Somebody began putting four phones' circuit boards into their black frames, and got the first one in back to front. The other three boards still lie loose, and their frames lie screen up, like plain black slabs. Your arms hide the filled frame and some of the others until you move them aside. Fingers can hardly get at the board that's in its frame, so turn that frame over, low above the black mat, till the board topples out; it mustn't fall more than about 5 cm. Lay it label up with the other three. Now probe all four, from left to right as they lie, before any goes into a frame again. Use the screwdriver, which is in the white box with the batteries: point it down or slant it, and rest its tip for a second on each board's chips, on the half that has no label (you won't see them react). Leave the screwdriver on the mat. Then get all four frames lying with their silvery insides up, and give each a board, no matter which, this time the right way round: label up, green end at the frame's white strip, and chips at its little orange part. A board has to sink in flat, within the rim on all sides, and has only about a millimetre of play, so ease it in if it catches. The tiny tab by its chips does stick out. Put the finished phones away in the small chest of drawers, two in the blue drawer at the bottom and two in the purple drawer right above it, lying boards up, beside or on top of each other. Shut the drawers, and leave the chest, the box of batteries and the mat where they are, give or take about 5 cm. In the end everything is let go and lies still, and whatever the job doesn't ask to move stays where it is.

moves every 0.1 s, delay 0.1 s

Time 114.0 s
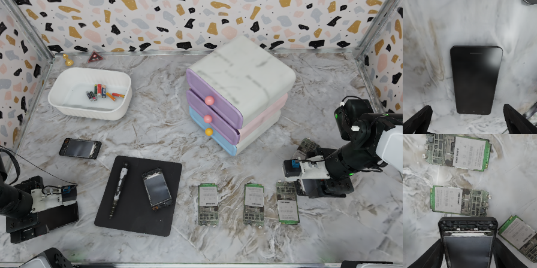C560 R569658302481598497494501600056 L398667288497600505531506405089

R544527503509494478490 L502519492496500498500
R527524499505496487490 L504513490496499498500
R514523495502498494490 L505509489496499497500
R505521492499499499490 L505505490496499497500
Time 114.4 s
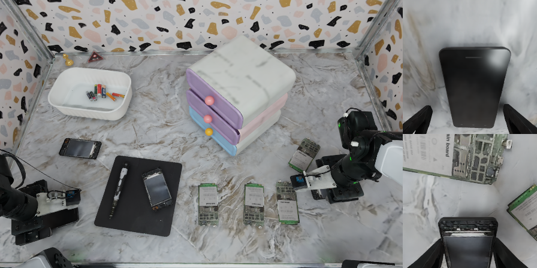C560 R579666303499600505488495599056 L398672287497600503530504405089

R501520489497500501490 L505503491496499497500
R500516486495501502490 L505503491496499497500
R500512485494501502490 L505503491496499497500
R500507486495502502490 L505503491496499497500
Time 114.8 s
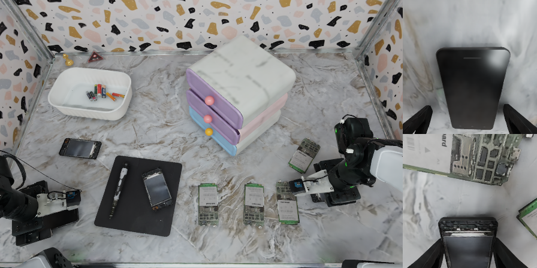C560 R580670303500600505486495599056 L398672287497600503530504405089

R499506486495502502490 L505503491496499497500
R499505486495502502490 L505503491496499497500
R499505486495502502490 L505503492496499497500
R499505486495502502490 L505502493497500498500
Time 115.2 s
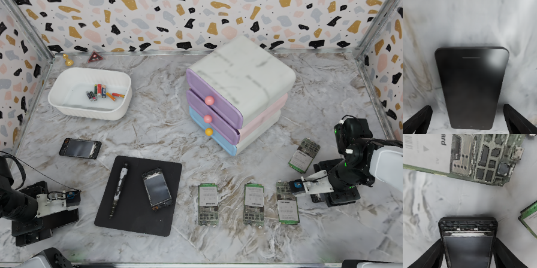C560 R580670303500600505486495599056 L398672286497600503531503405089

R499505486495502502490 L505502493497500498500
R499504488495502502490 L505502493497500498500
R498502491496501502490 L504502494498500498500
R498501493497501502490 L503502496
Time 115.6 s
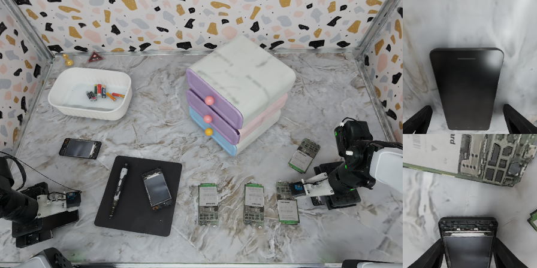C560 R580671300500600502487498599056 L399672285498600501531501405089

R498501495 L501501498
R498500497
R498500499
hold
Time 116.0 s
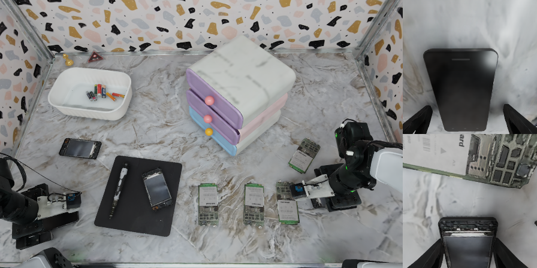C560 R580671299499600500488500599056 L399672284499600500531500405089

hold
hold
hold
R500500501501500500525 L500501501500500500460
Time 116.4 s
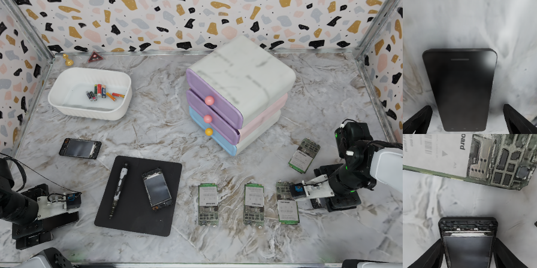C560 R579671299498600500488500599056 L399672284499600500531500405089

R500500501501500500525 L500501501500500500460
R500499501501500500522 L500501501500500500478
R500498501 L500500501500500500492
R500492498499500500500 L500500501500500500492
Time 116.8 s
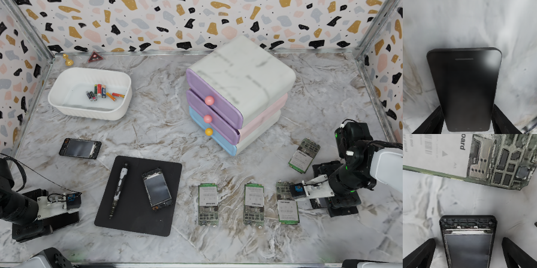C560 R579671299498600500488500599080 L399672284499600500531500405057

R499486496 L500500501500500500492
R491474489495501505500 L500499501500500500460
R483462487493502509500 L500498501
R468454489492504518509 L502492499
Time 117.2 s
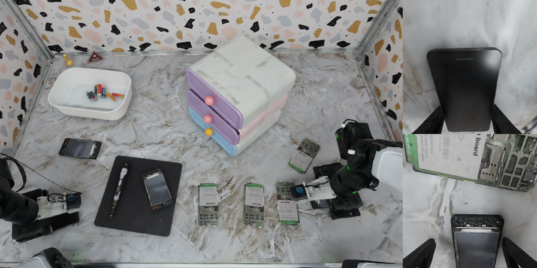C560 R578667296495600495488504599080 L399672284499600500531500405056

R457453488490507524509 L504486497498500499490
R445454488488509531505 L515475492496499493490
R437454490487510535500 L523464490495499489490
R433454492487511537500 L537454496498496482490
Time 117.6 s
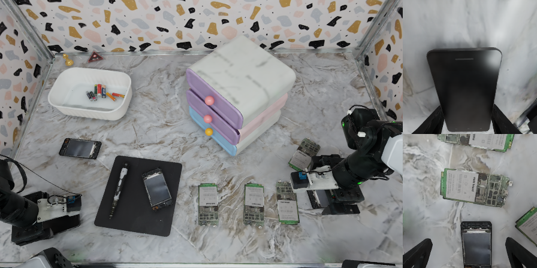C560 R565654295470595489494510599088 L402669281504600495531493405056

R433455494487511538500 L552450500500494476490
R433455496487511539500 L569450503500492468490
R434454499488511540500 L579449505500490463490
R434453503490510541500 L584449508501489460490
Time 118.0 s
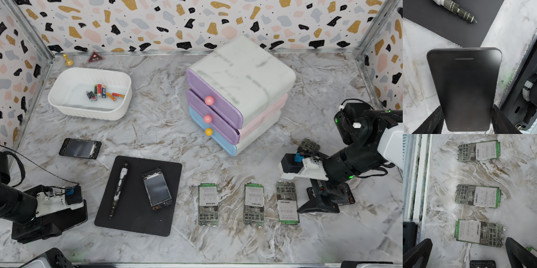C560 R549645294442580484498518598088 L415658282524597495531487406056

R435452505492509541500 L584448512502488459490
R438453507495507540500 L583447516504488459490
R441455507497506538500 L582445519505488458490
R448456506499505534500 L580445520506490459490
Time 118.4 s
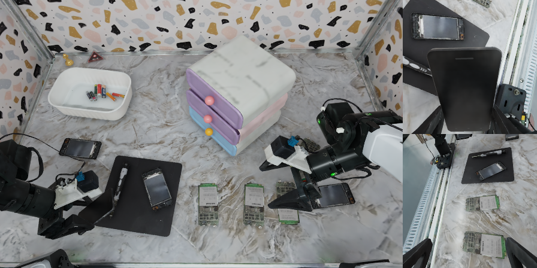C560 R529634294415549483497528596088 L442646284561579498529475408056

R454454505502503531500 L577446521507492460490
R463456505502503527500 L570448519507493463490
R469459504502502523500 L564448519507494465490
R475461502501502520500 L556447517507494467490
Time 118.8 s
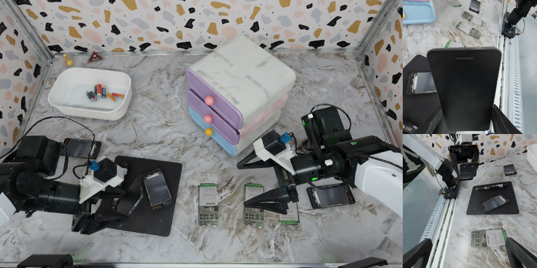C560 R518627293405530486496530595088 L461638286580560503525472407056

R478461501502501518500 L551445515506495469490
R480461499503501517500 L546443512506495470490
R481461498503501517500 L544440510506495470490
R482460497504502518500 L542442507503495470490
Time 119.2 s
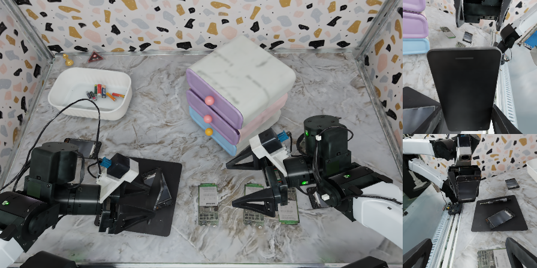C560 R511622291402514488494536593088 L478630285593537507520465408056

R482459497504503519500 L540443506502495470490
R481461499502505519500 L534452506500495475490
R480463500499506520500 L529458504498495478490
R477468501495507519500 L520468504498496485490
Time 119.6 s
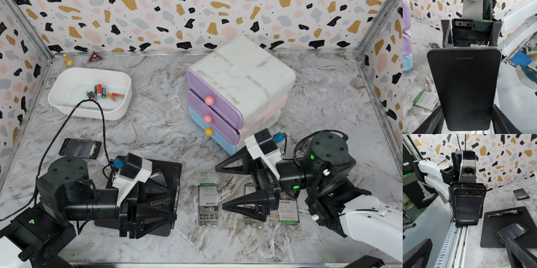C560 R505618288401501487489542590088 L488626283598521505515454412056

R476472502493508517500 L514476502498497490490
R474477503493507513500 L508475504502497492490
R474481504495507509500 L506474503505498492490
R475484504498506507500 L504474504507498492490
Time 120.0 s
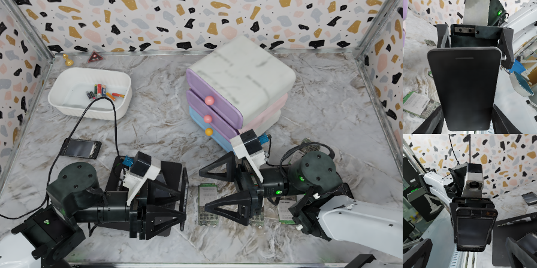C560 R498617287401494489487551585088 L491627283598520505515446417056

R476482505501505506500 L504474504508499492490
R482481506504504506500 L504474503508499493490
R487481506505504506500 L504474503508499493490
R492483506505504506500 L504476503508499493490
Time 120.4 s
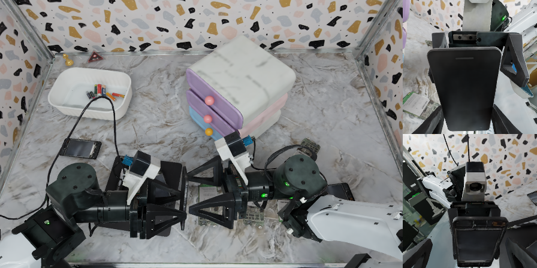C560 R492616286401492490487555583088 L491626283598519506516446417056

R494484505505504506500 L503478503507500494490
R496484505505504506500 L502483503506500496490
R496483505506503506500 L501488502504500497490
R497483505506503506500 L500494501
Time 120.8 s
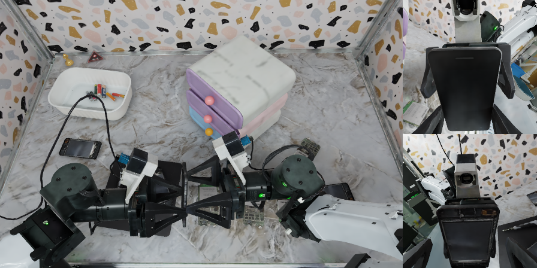C560 R491616286401492490488555582088 L492622284599514508513450415056

R497483505506503506500
R497485504505503505500
R498489502504502504500
R499493501503501502500 L500502500
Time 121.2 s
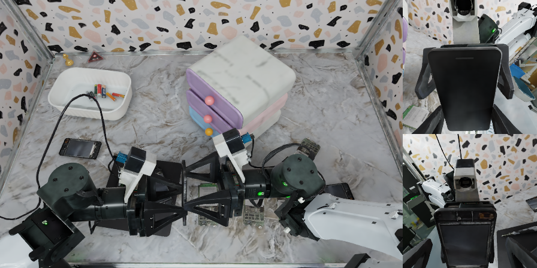C560 R490613287401489492488552584088 L492620284599512508513451414056

R500496500 L500502500
L500502499
L500502499
L500502499
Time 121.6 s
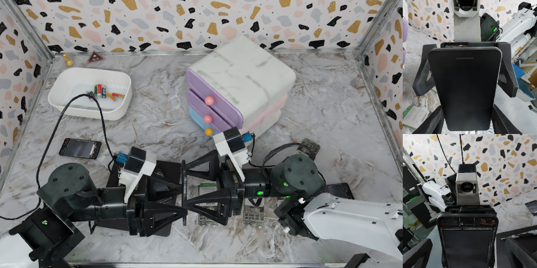C560 R490613287401488493488551585088 L492620284599512508513451414056

hold
hold
R501500499500500500460
R501499499500500500460
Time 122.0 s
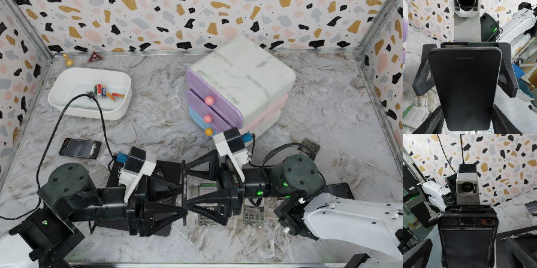C560 R490612287401488493488550586070 L492620284599512508513451414056

R501500500499500500478
R501500499499500500492
R501500499500500500492
R501500500500500500492
hold
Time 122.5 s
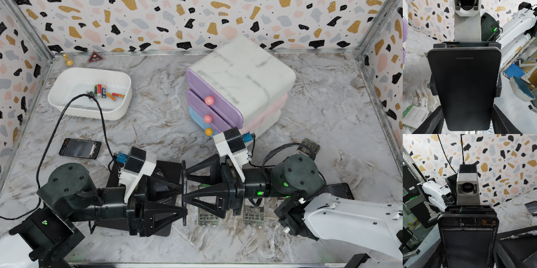C560 R490612287401488493488550586057 L492620284599512508513451414056

hold
L500502500499500501517
L500502500499500501517
R504501501499500500460 L495502500499500501515
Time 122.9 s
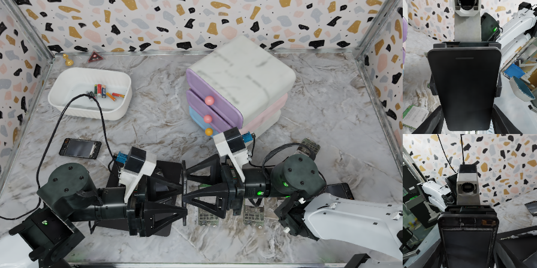C560 R490612287401488493488550586057 L492621284599513508513450414071

R508502502 L491501500
R518517504492501493490 L482511499494497506500
R527530506486501487490 L476524499487494513500
R538540508479504481490 L479534503484488521517
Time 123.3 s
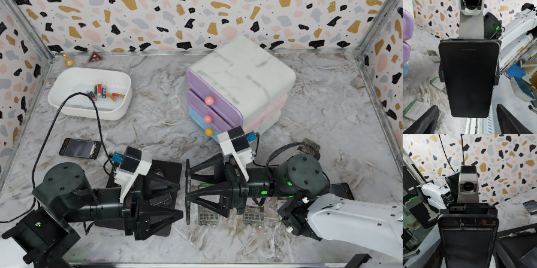C560 R494614289400491496492553584057 L488622284598517511519448417072

R543547509473506477490 L485538509484483526517
R547547508472509476490 L495538514485479530510
R547547506472509476490 L501542516484477533500
R546546504473509477490 L504544516482476534500
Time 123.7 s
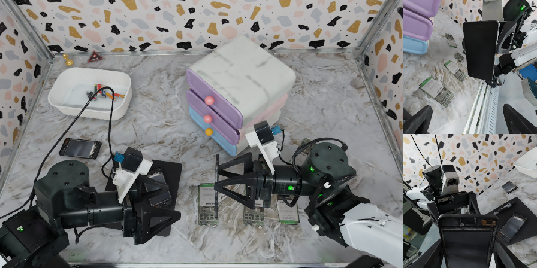C560 R507620294401507508510566574057 L486629285590538519539445426089

R545543503473508478490 L503543517481474534500
R545536504476509479490 L502542516481474534500
R547532503477509479490 L501539514481474534500
R552532505478510477490 L500539511480474534500
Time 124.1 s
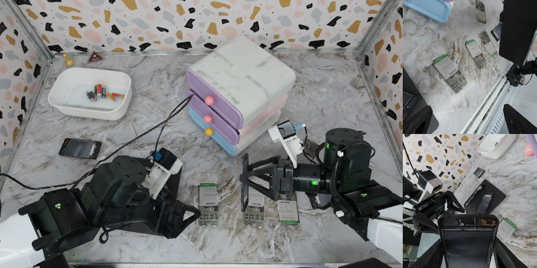C560 R524630301408533521539575553057 L491643288563575520572453449089

R557533509479512475490 L499537509480474535500
R563537515479514471490 L498537506480474536500
R568539518479515469490 L497537504480474536500
R572539521478515468490 L499535504481476534500
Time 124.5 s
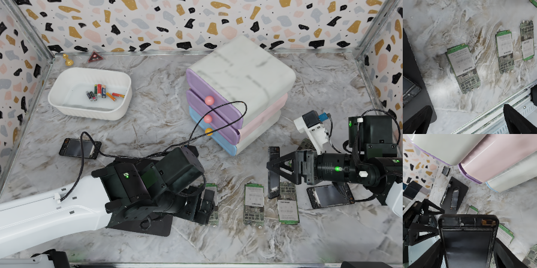C560 R541636309422556530563570534057 L496652290535593514591470471089

R575538524478517468490 L501534505482477532500
R576538523476518468490 L504532506487481524500
R576538522475519469490 L505531506491484518500
R577538520473521469490 L499529502496489511500
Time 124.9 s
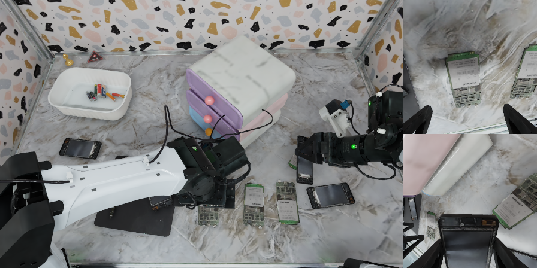C560 R564646320451582530587550507057 L503661295510599502599490493089

R578537518472523470490 L499528502499493507500
R575536518472523472490 L494525499500496505500
R572534518473523474490 L492526498500497505500
R559533516478520479490 L488523496499498507500
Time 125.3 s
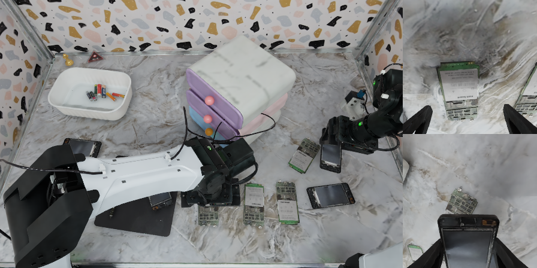C560 R590657334487598516596517477057 L505668296507600501600493499089

R546532513483518484490 L487520495498498508500
R528531504488512491490 L488515495498498507500
R515530500491508496490 L488513496499498507500
R507527495493505499490 L488511496499498506500
